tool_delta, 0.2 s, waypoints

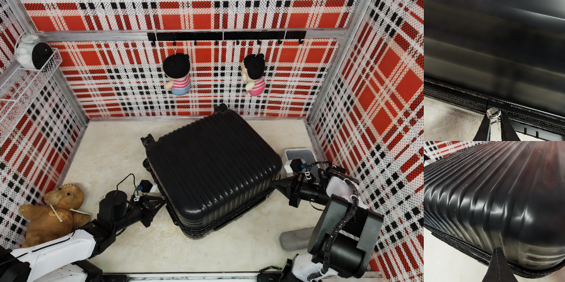R 209 719 403, -83 33 45, 52 18 83, 0. L -182 780 370, 67 44 60, 71 -13 -69, 11. Camera 885, 0 77 64, 100 1 0

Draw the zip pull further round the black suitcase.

R500500500 L510479507489502515497
